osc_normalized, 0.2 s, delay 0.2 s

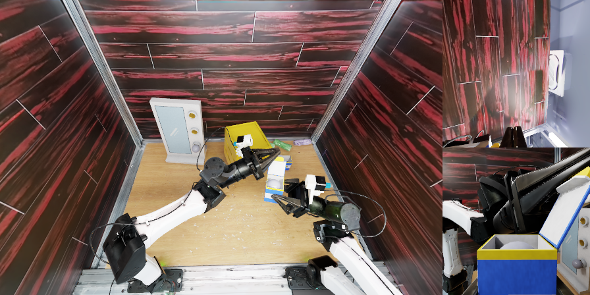R 193 -118 376, 27 92 27, 96 -27 -6, 49. L 262 -108 473, 25 -88 40, -5 40 92, 0. Camera -76 60 882, 66 -2 -75, -2 -100 1

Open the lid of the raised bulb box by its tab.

[0.003, -0.006, 0.010, 0.002, -0.015, -0.004, -0.07, 0.008, 0.003, -0.013, 0.008, -0.001, 0.003, 1.00]
